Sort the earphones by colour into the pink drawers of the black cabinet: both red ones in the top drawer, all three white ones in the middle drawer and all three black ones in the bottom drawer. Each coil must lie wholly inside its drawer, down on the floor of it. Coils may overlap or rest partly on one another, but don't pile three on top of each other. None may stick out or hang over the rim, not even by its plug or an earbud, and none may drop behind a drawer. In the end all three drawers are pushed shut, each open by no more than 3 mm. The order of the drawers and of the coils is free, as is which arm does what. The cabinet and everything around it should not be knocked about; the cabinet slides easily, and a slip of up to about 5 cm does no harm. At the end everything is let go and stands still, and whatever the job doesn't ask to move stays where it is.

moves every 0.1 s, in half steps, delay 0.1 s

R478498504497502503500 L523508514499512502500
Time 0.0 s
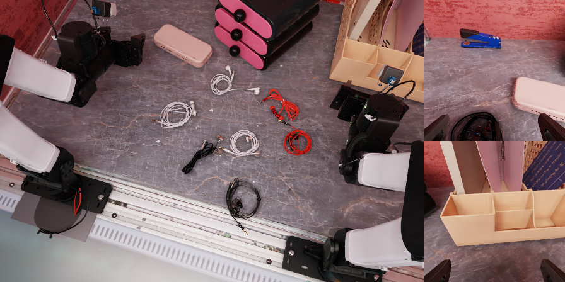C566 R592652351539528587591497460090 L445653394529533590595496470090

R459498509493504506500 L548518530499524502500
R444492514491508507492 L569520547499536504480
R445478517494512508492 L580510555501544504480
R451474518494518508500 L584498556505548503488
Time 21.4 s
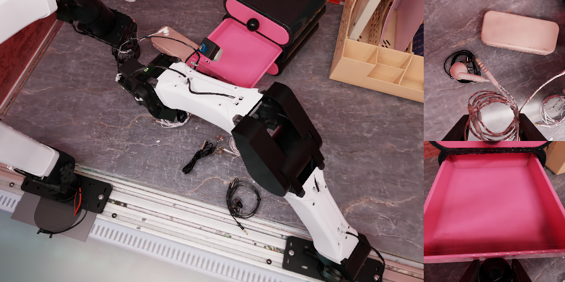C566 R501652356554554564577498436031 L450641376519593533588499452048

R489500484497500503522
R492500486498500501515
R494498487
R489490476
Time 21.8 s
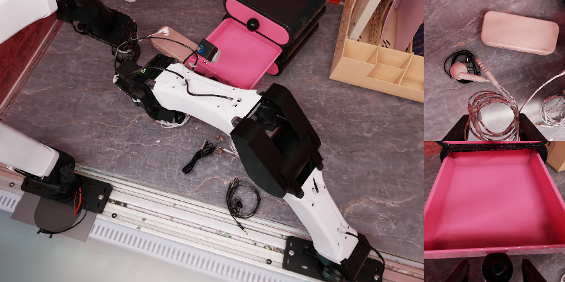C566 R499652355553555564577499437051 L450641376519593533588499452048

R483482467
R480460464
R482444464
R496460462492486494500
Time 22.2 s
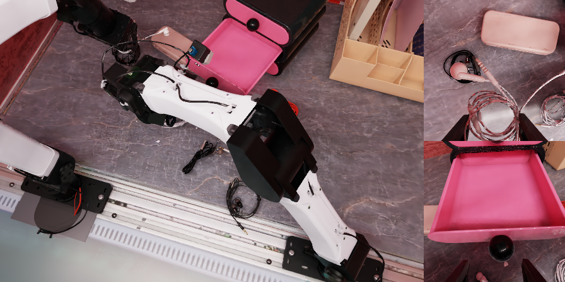C566 R494647351551556565578502437051 L450641376519593533588499452048

R510484460487470491500
R519500457484458488539
R504484468487450497539
R487474477491444505521
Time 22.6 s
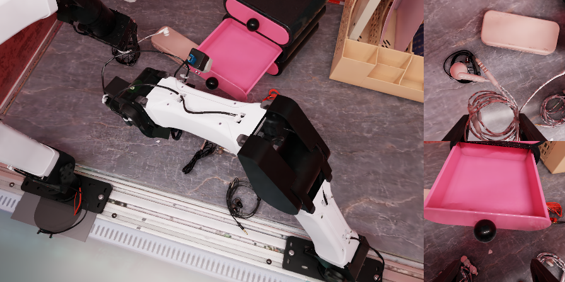C566 R498648343546559567586490450089 L450641376519593533588499452048

R483478478491442505500
R485486477490440503500
R486488479490440503500
R488488478490438503500
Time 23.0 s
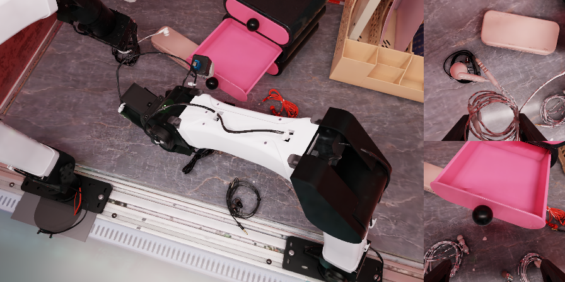C566 R499647337528564571596486475089 L450641376519593533588499452048

R488484478490438503500
R492484479491438505500
R495484481491438505500
R501488483490440503500 L526494497498500501490
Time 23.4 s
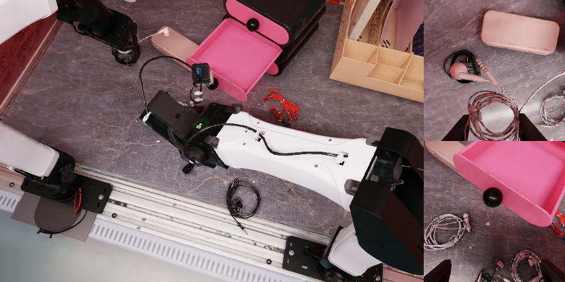C566 R500647332508570571599484505089 L450641376519593533588499452048

R504488484490440503500 L552488494
R506490486492438502500 L576480491497498503490
R510492483492436502500 L581466494
R510494485492436502500 L576460496499492502490
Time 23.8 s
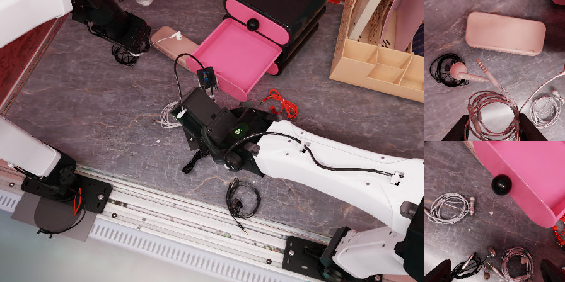C566 R504648329491576564594485531089 L461641374520593530586498449048

R508494485491434505500 L571460493497490503490
R509496487491434505500 L568464489495490504490
R509498487491432505500 L569466487495490505490
R509500487493432504500 L567470486495490505490
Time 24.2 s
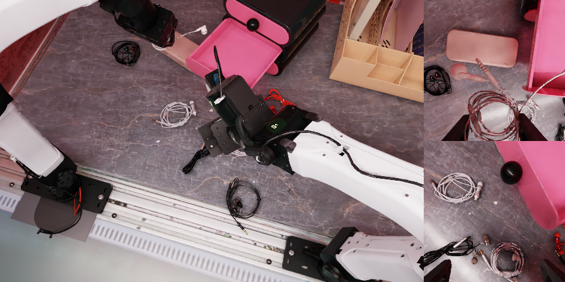C566 R509649328476582553583489555089 L475636374519594529586498449048

R512504484492430502500 L567472486495492505490
R515508479490430503500 L567478486495492505490
R514508477490428503500 L567482488495492505490
R513508480488428503500 L569488487496492507490
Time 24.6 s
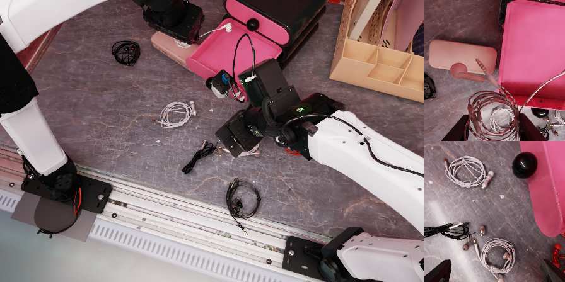C566 R514651328465585539566493575089 L489633372518594528586498449048

R512508482488428503500 L568494489496492507490
R501500487495444505500 L539496491496492507490
R498498486496448507500 L531502493496492507490
R499496488498452507500 L528502494498492507490
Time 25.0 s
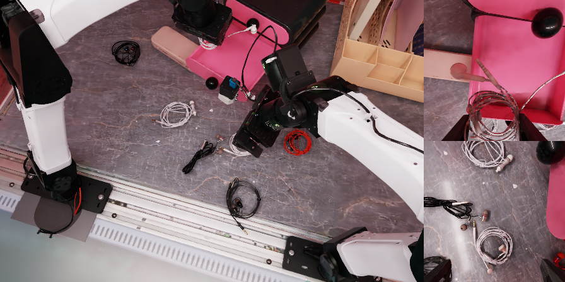C566 R517653327459588523545498589089 L500634371516595526587499450048

R500498494496456507500 L534502497499494504490
R503496495498466507500 L528502494499496504490
R495504491500476508500 L511510495499496504490
R492508492502482508500 L498512501499496504490
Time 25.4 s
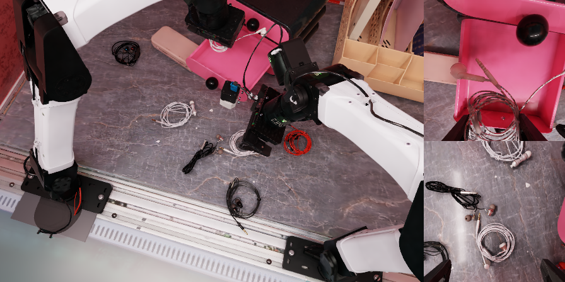C566 R518655326456589513531501595089 L505635371515596525587499451048

R490512494503488510500 L495516504
R493518496500492508500 L497520503
R493520496502494508500 L497522505
R493520498502494508500 L500520506
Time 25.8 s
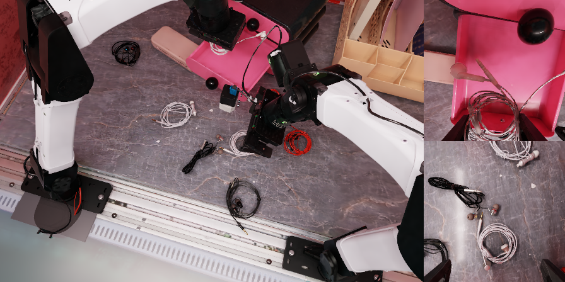C566 R518657326456589512529502596089 L505638371514596524587499451048

R493520498503494510500 L500518508
R494518500503494510500 L500514506
R494512500503494510500 L500510506
R494504500503496510500 L499506504
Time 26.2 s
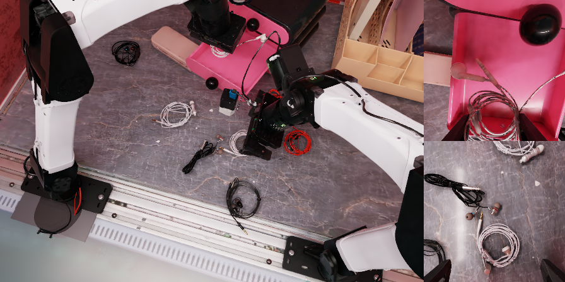C566 R518659326455589511528502596089 L506640371514596524587499451048

R494502500502496508500 L497502503
R493502498502496508500 L497502503
R495502497502496508500 L497504503
R495502497502496508500 L497504503
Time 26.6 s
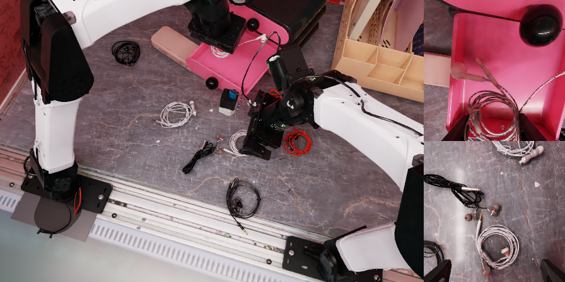C566 R518660326454588511528502596089 L506640371514596525588499452048

R496498499502498506500 L496502501
R496496501
R498496501
hold
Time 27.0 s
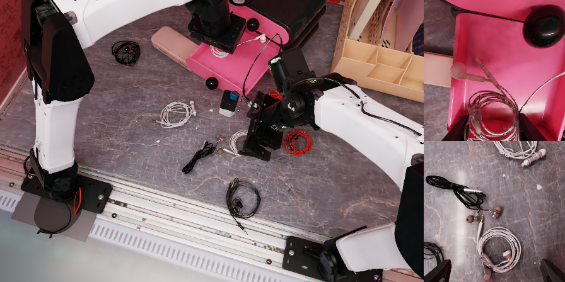C566 R517660326452587511527502596089 L505640372513596525588500452048

hold
hold
hold
hold
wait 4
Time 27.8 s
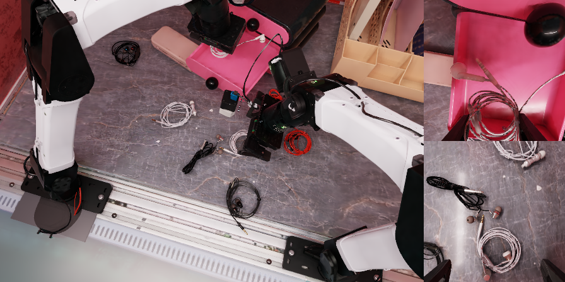C566 R517660326451587512527502596089 L505640371513596525588501452048

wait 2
R499522502499498498500
R497544503499494498500
R495558505
R492566508
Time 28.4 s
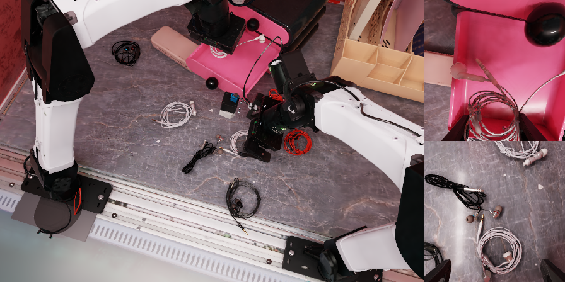C566 R518663325452587511526502597089 L505640371513596525588501452048

R493556510 L495508491491488505490
R491546513 L491516482480478510490
R493538512 L491524482482480509490
R493536510 L490526480485486506490
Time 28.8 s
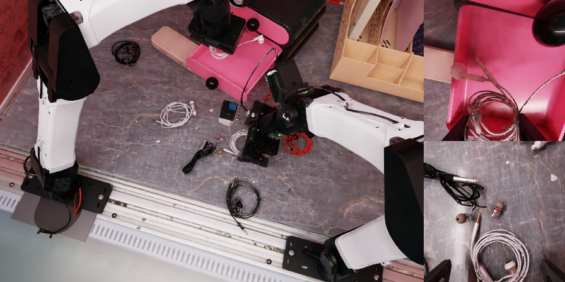C566 R517670326452587510525502597089 L505642371508597522591501459048

R493534506 L490534480490492503490
R493532504 L493544483494496500490
R495528504 L501546487
R497526503 L512534497500500492490
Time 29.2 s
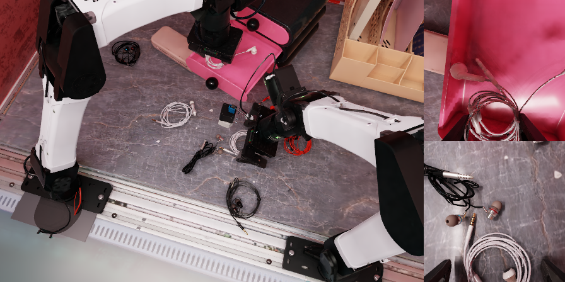C566 R517673326452587511525501597089 L501652368501599516592505462048

R498522501 L519514503503500489490
R498520499 L520508505503500489490
R498518499498498499460 L515504500502500491490
R497516497498498499460 L512500497500500492490
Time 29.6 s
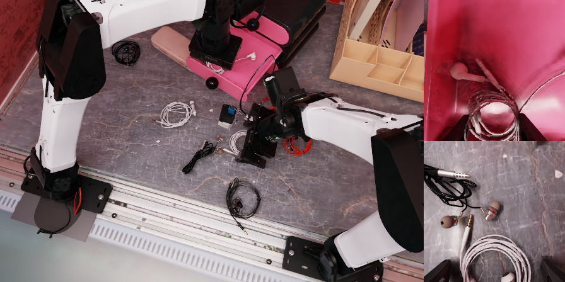C566 R517674327451586512525500597072 L503654370504598518593503462048

R497518497496498499478 L507500494498502494490
R497518497496498499483 L504498493
R499516496496500499483 L502498491497502497514
R499514498496500499483 L502498491497502497512
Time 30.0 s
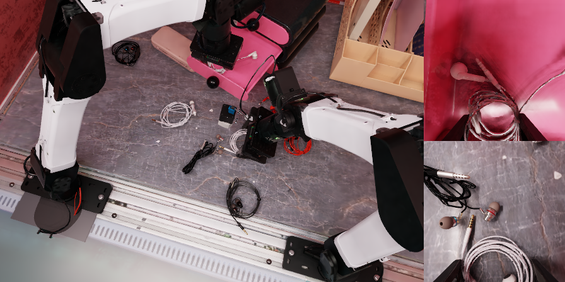C566 R517674327451586512525500597067 L504655370505598519593503463049

R501490496 L502498491497502497510
R501464496 L500494494
R502426491 L498470492
R502388491 L496446493
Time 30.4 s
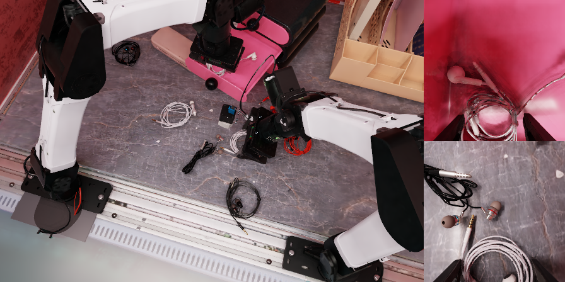C566 R517673326452587510525503597067 L504656369506598517593501462059

R523364494502502499490 L496418493
R547366489502504499490 L498396499
R566380490495508497490 L498384499
R567388494491508498490 L493390496
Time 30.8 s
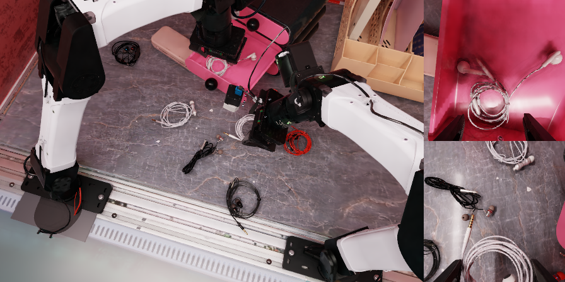C566 R522653328452586515529499596067 L505643370509598519593498462059

R546400514491504498490 L468444476506510500500
R528412525494504500490 L447504459512522499500
R512442520492500500490 L447538459511522501500
R500464529490502501490 L468514474524528483531
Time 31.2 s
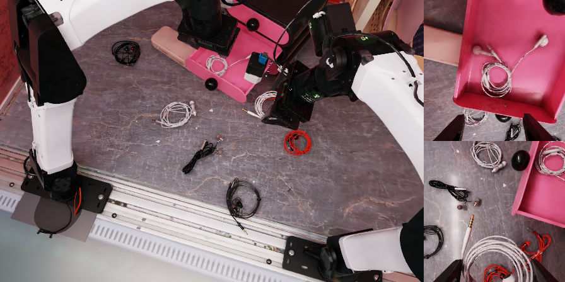C566 R529638335453586518533498595067 L494641361506599516590502456059

R491472542490504501490 L489490491536532465531
R478470564494508502490 L473500476538538465518
R470470573497510503490 L472496475541542462500
R464476572497512503490 L481500483543542459500
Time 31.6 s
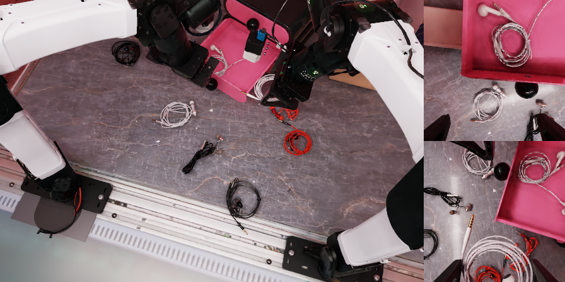C566 R527635344453587517534500594067 L485644353521594526582498443089

R457482570496514501490 L483504484543544461500
R450488568496514501490 L486512485541544462500
R450490566496516499490 L486514487541542462500
R467492545498514499490 L504500501533532470500
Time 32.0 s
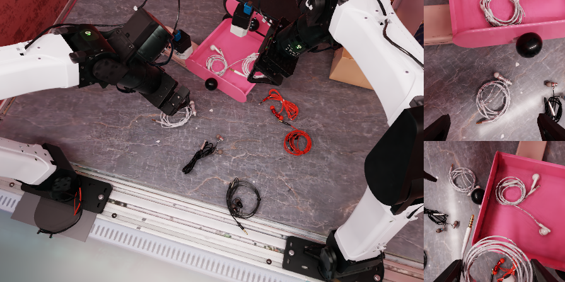C566 R519634356453586518538501592067 L476651345540586532568496427089

R471492539497514497490 L512498505531530471500
R474492534497512497490 L517496508529528471500
R468490542499512498490 L502508501526526474500
R475494530498510499490 L507498502523522479500
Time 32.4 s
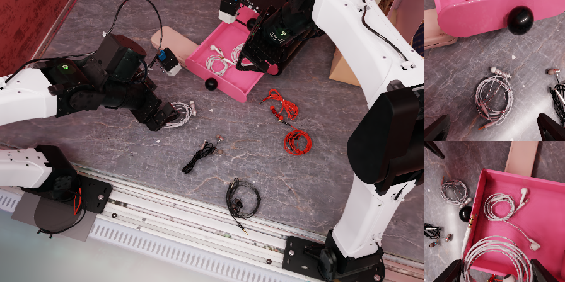C566 R515634363454586520542501591067 L472656342552579534558497419089

R488508516498508499490 L519490509520516482500
R496512509498506499490 L525490514517510485500
R500516508 L521496517511506489500
R500522508 L517498516510504491500
